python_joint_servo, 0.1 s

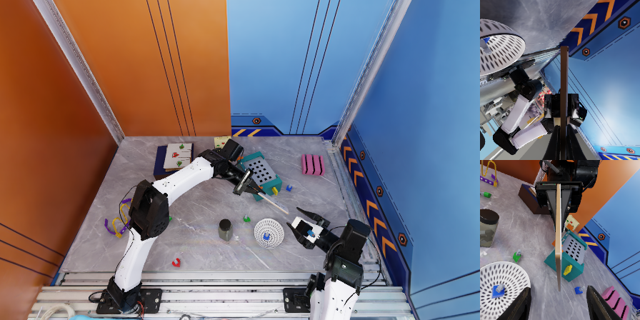R joints -28 23 23 -32 -65 -65, 201 -241 201, 75 63 -22, 62 -55 56, 55. L joints -39 130 116 -47 67 -85, 298 -136 195, -43 -83 -35, 62 -55 56, 5. Camera -134 -58 879, 65 0 -76, 0 -100 0
right.servo_j([-0.495, 0.408, 0.399, -0.557, -1.141, -1.128])
right.gripper.move(0.055)
left.servo_j([-0.686, 2.263, 2.029, -0.819, 1.172, -1.482])
left.gripper.move(0.005)

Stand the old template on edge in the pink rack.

right.gripper.move(0.056)
left.servo_j([-0.686, 2.263, 2.028, -0.817, 1.172, -1.482])
left.gripper.move(0.000)
